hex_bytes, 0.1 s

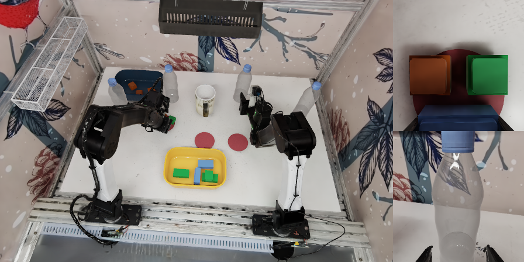R 237 833 712, -14 6 99, 99 0 14, 48. L -148 924 606, 15 91 37, 92 0 -38, 63. Camera 946, 1 85 53, 100 -1 0

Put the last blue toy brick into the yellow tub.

80080080080080080075680A80F74B7FB7BE7F5C47
